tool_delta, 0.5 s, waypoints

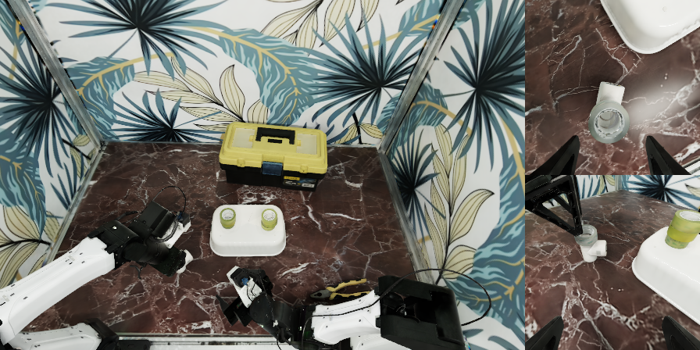R -56 790 262, -67 39 63, 68 -1 73, 89. L -223 774 330, 17 95 27, 86 -1 -51, 65. Camera 883, 2 78 62, 100 -3 0

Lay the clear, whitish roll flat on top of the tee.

R500500500500500501501 L500498526501501500499
